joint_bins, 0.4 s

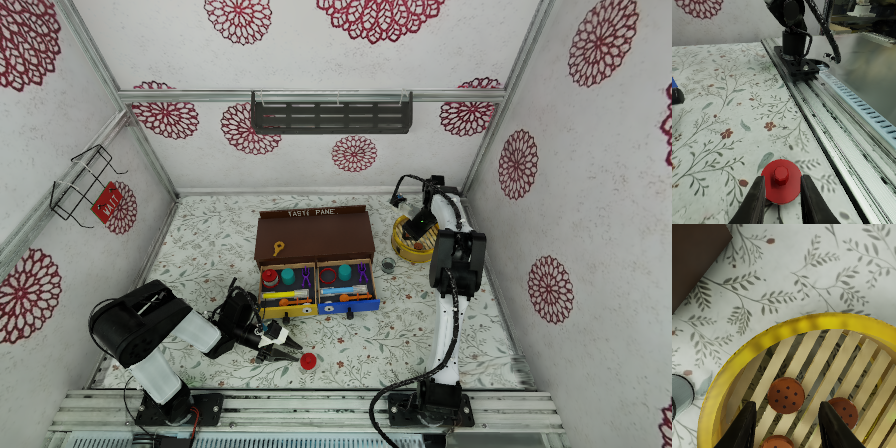R joints -8 135 116 -60 -16 -51, 510 -323 69, 25 23 -94, 71 -70 2, 42. L joints -35 101 16 43 64 38, 123 30 57, -26 -92 -28, -96 27 1, 25. Camera -139 -87 894, 64 1 -77, 0 -100 -1

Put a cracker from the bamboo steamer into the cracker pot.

128 130 125 132 128 128 119 128 128 128 128 128 128 71
